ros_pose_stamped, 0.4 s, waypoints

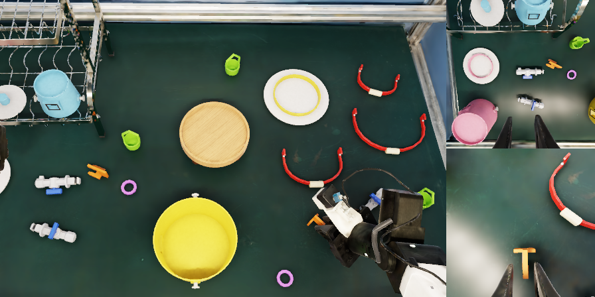R 213 -248 44, 46 43 -78, 68 -73 0, 24. L 290 331 238, 33 0 -94, 0 -100 0, 24. Camera -4 4 866, 43 -6 -90, -3 -100 5
right_pose: {position: {x: 0.2133, y: -0.2479, z: 0.0439}, orientation: {x: -0.876, y: -0.347, z: -0.312, w: 0.121}}
right_gripper: {position: 0.0239}
left_pose: {position: {x: 0.2897, y: 0.3308, z: 0.2379}, orientation: {x: -0.986, y: 0.002, z: -0.169, w: 0.001}}
left_gripper: {position: 0.0241}

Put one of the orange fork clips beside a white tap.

right_pose: {position: {x: 0.2133, y: -0.2481, z: 0.0438}, orientation: {x: -0.877, y: -0.347, z: -0.311, w: 0.120}}
right_gripper: {position: 0.0000}
left_pose: {position: {x: 0.2896, y: 0.3308, z: 0.2379}, orientation: {x: -0.986, y: 0.002, z: -0.169, w: 0.001}}
left_gripper: {position: 0.0243}
